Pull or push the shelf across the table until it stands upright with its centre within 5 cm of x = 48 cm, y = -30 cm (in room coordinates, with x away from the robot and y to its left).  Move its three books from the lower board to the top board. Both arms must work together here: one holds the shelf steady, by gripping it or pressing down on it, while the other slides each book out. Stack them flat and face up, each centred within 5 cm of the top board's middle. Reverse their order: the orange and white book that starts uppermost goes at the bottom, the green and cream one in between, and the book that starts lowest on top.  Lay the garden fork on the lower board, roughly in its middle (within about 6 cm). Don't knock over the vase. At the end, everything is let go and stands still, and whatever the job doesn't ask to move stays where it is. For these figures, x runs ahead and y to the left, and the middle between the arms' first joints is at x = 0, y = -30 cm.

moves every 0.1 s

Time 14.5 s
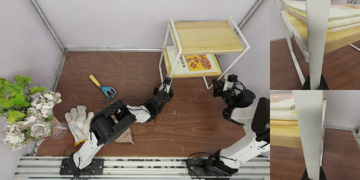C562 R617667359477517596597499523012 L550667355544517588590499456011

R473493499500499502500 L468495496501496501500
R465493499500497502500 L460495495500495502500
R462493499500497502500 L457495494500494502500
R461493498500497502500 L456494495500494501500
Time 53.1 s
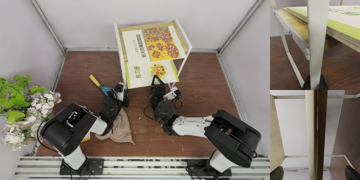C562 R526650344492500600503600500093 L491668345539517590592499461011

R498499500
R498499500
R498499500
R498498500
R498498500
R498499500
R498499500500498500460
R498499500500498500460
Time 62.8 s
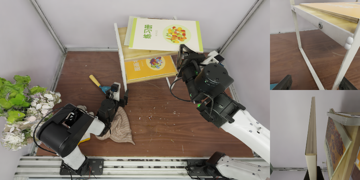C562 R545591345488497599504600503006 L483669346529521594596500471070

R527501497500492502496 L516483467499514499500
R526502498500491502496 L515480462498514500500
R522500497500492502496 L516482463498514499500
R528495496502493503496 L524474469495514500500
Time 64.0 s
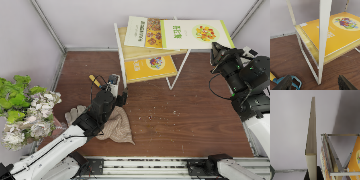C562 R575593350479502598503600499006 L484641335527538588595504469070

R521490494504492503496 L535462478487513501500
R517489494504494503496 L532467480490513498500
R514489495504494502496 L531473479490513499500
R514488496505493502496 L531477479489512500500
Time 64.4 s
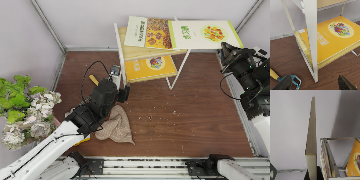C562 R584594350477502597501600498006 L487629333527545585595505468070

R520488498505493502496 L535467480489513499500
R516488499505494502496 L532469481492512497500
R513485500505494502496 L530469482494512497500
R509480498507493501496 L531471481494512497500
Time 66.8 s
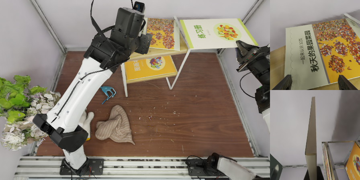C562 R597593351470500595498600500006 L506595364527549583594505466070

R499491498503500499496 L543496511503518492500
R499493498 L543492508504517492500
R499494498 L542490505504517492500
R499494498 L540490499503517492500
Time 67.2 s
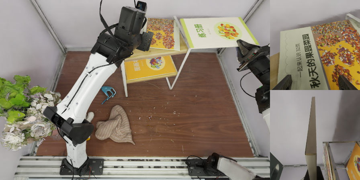C562 R597592351470498595499600501006 L509599372528549582593505465070

R499495498 L539490497503517492500
R499495498 L538489496503516492500
R499497498 L538490495503516492500
R499497498 L539490496503516492500
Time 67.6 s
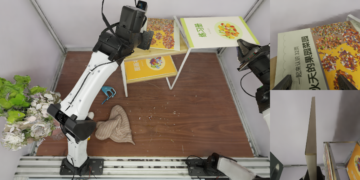C562 R597591351470498595499600502006 L509600374529549582593505464070

R499497498 L538492496503516493500
R499497498 L538491497503516493500
R499497498 L537490494503516493500
R499497498 L537488491503516493500
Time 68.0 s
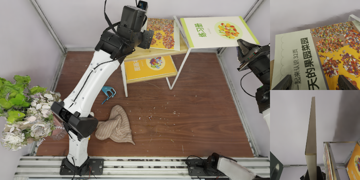C562 R597591351470498595499600502006 L510602377530549582593505464070

R499498498 L536487488503516493500
R499498498 L536487488503515493500
R499498498 L536487488503515493500
R499498498 L536487488503515492500
R499498498 L536487488503515492500
R499498498 L536487488503515493500
L535488488502515493500
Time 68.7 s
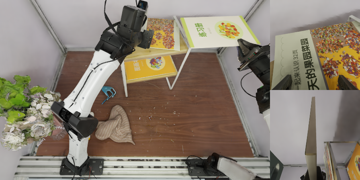C562 R597590351470497595499600503006 L510601377530549582593505463070

L535488487502515493500
L536488487502515493500
L535490487502515493500
L535490487502515493500
L536490487502515493500
L535490487502515493500
L535490487502515493500
L535490487502515493500
L535490487502515493500
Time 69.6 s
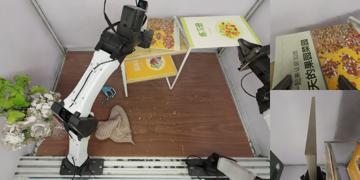C562 R597590350470497595499600503006 L510601377530548582593504463070

L535491487502515493500
L532492488501514494500
L527495489500513495500
L524495489500511496500
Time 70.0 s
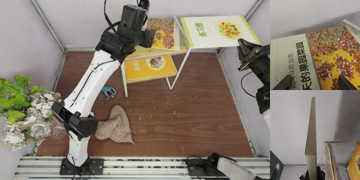C562 R597590350470497595499600503006 L513600377534546582592503460070

L523495489500511496500
L522495490500510496500
L522495490500510497500
L526500489498511497500
L531505487496511497500
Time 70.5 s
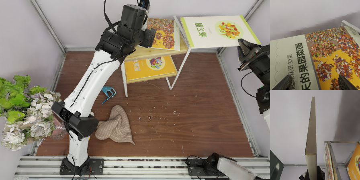C562 R597590350470497595499600503006 L513599377535546582592502460070

L531514484493511499500
L529523482490511500500
L522528480488510502500
L517529480487509502500
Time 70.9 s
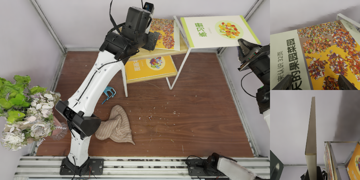C562 R597590350470497595499600503006 L516603375535550579590503457070

L515530480487509502500
L515531480488509501500
L515528481489509501500
L515527480488509501500
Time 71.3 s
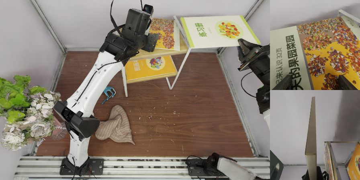C562 R597590350470497595499600503006 L516604375535551578591502458070

L515527475488505502500
L516526469489500503500
L516525463490497503500
L516525459490495504500
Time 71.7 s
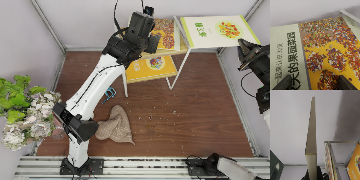C562 R597590350470497595499600503006 L516604373531550581593502463070

L515524459490494504500
L512523461490492505500
L510522463491491505500
L508521462491491505500
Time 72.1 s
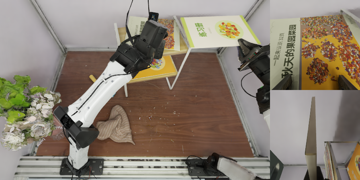C562 R597590350470497595499600503006 L519604365518549585597503478070

L507521462491491505500
L506520463491492505500
L505519469491496505500
L504519477491500504500
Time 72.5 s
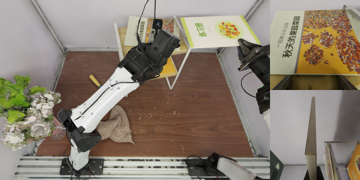C562 R597590350470497595499600503006 L520605358508550586599504488070

L505508487494502501500
L507499490496503500500
L510486493500504498500
L514473497505504495500
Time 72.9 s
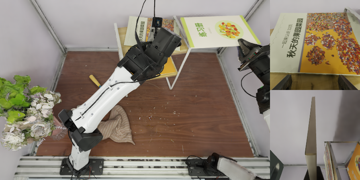C562 R597590350470497595499600503006 L519602358507548587599503490070

L515475496505505495500
L516480496504505496500
L516491495501506498500
L517499494499506499500
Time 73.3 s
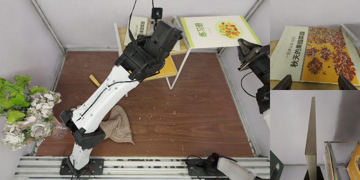C562 R597590350470497595499600503006 L519594359508542591600499491070

L515505493498506501500
L515506493497506501500
L515506492497506501500
L515506492497506500500
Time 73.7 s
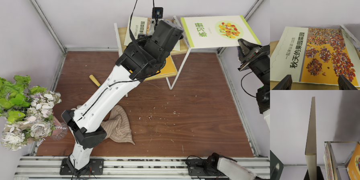C562 R597590350470497595499600503006 L520593359508541591600499492070

L514506492497506501500
L514506492497507501500
L514506492497507500500
L514506492497507500500
L514506492497506500500
L514505492497507500500
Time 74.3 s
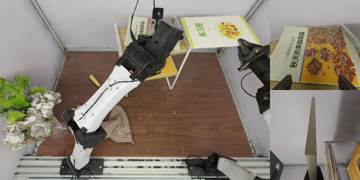C562 R597590350470497595499600503006 L520594359508542591600500492070

L514505492497507500500
L514504491497507500500
L514504491497506500500
L514505492497506500500
L514504492497506500500
L514506492497507500500
L514506492497507500500
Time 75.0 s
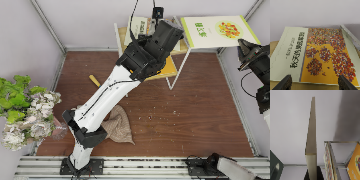C562 R597590350470497595499600503006 L520594359508542591600500492070

L514506492497507500500
L513503491498506499500
L513502491498506499500
L513502491498507499500
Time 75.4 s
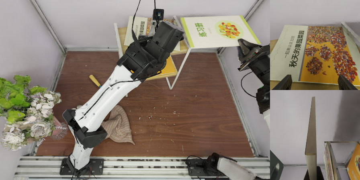C562 R597590350470497595499600503006 L520595360507542590600501492070

L513500491498507498500
L513500491498507498500
L513498490499506498500
L513497490499506498500
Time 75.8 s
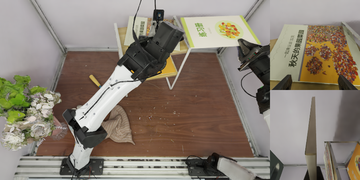C562 R597590350470497595499600503006 L520596360507543590600501492070

L514498484500509504522
L515498478501511511522
L516498471502514517513
L514489466504515519500
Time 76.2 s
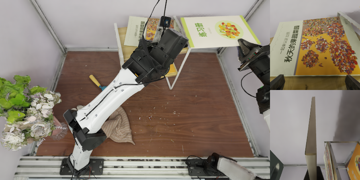C562 R597590350470497595499600503006 L523600356506545589598515486092

L510483465506515520500
L508480466507514520500
L508484468507514521500
L509488470506514522500
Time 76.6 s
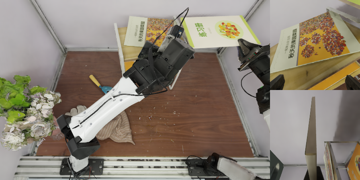C562 R597590350470497595499600503006 L524599348506541591590538477092

L510493472506514523500
L511494474506514523500
L511496476506514523500
L511496478506513522500
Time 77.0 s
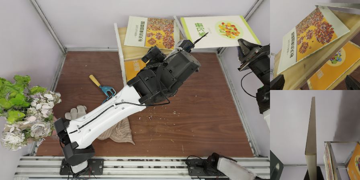C562 R597590350470497595499600503006 L526602342504538592573562471092

L511498481506513522500
L512499483505512522500
L512501485505512522500
L513502485505512522500
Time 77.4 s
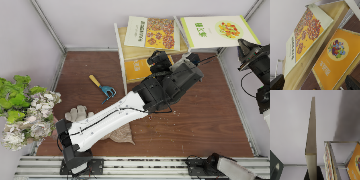C562 R597590350470497595499600503006 L528606340502535594552580470092

L513504488505512522500
L512501490505513522500
L509497499505512521500
L507495507504512520500
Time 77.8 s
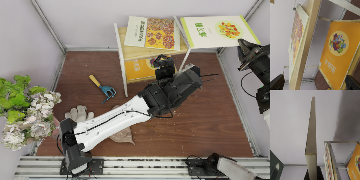C562 R597590350470497595499600503006 L530611339500532595526592469092

L504491520503511517500
L501491529502510516500
L502494528500509512500
L509498525499510509500
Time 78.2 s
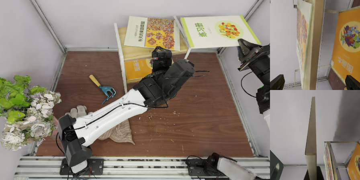C562 R597590350470497595499600503006 L525610348496528596511595472092

L517500520499511505500
L518501518498511503500
L517500516498510501500
L516499511499510500500
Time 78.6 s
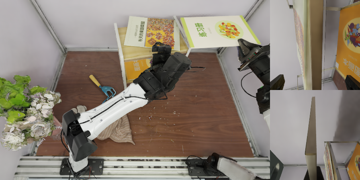C562 R597590350470497595499600503006 L524611355495528596502596472092

L517498508499510498500
L518499506499509497500
L518501507498509497500
L517501508498509496500
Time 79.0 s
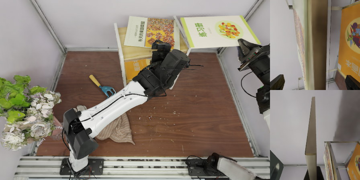C562 R597590350470497595499600503006 L524611358496528596501596472092

L517501508498509496500
L517499506499508496500
L518498503499508496500
L519498500499508496500
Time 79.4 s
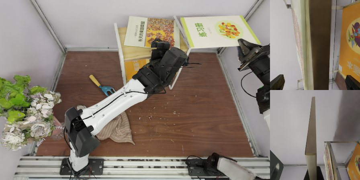C562 R597590350470497595499600503006 L524611360496529596500596471092

L518498499499508495500
L518498499499508495500
L518498499499508495500
L517498499499508496500
L517499498499508496500
L517499498499508496500
L517499498498508496500
L517500498498508496500
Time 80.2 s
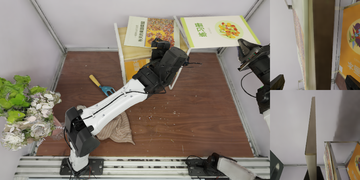C562 R597590350470497595499600503006 L524611360496528596500596472092

L517499498498508496500
L517500498498508496500
L517500498498508496500
L517500498498508496500
L517500498498508496500
L517500498498508496500
L515500498498507497500
L512501498499506497500
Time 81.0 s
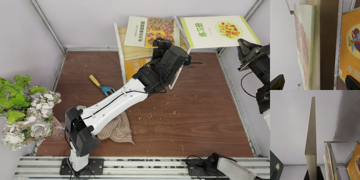C562 R597590350470497595499600503006 L526610360501529596502596471092

L508503498499504498500
L506503498499503499500
L505502498
L505502498
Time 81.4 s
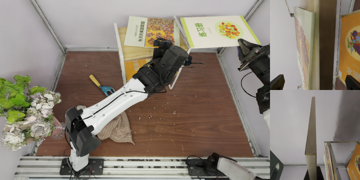C562 R597590350470497595499600503006 L527610360503529596502596471092

L504502498
L504502498
L504502498
L503510500
L502517503500501498500
L502526503
L500529503
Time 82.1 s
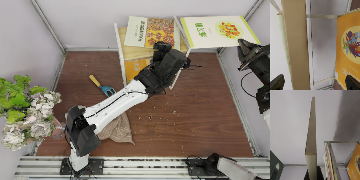C562 R597590350470497595499600503006 L528617361502530595501595470093

L500526501501501497500
L500522500502501496500
L498528498
L496533497497501503500
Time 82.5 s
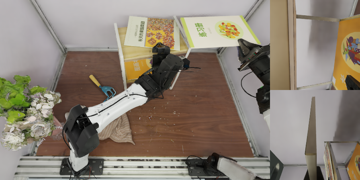C562 R597590350470497595499600503006 L529618362504523597509597477093

L494533492494501505500
L491533486493501508500
L490531479492500509500
L491530474491498509500
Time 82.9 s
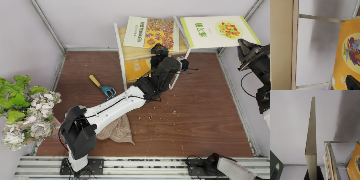C562 R597590350470497595499600503006 L528618361505521598512597479094

L492528471491496509500
L493527468491495509500
L494525465491495509500
L494524465491495509500
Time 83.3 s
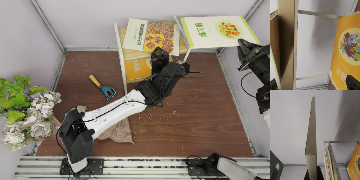C562 R597590350470497595499600503006 L527618355500522598513597478094

L494514471492496509500
L494504477492498509500
L494490479494500508500
L494476479497502506500
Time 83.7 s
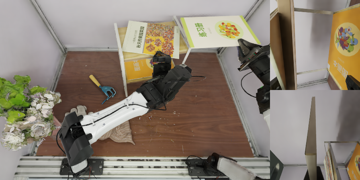C562 R597590350470497595499600503006 L527618350497527596507596473094

L494470479500502503500
L493466479502502502500
L491470482
L491475486
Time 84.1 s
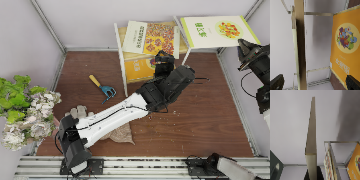C562 R597590350470497595499600503006 L528613346499527596505596473094

L491480490
L491484492
L492484492
L492484492
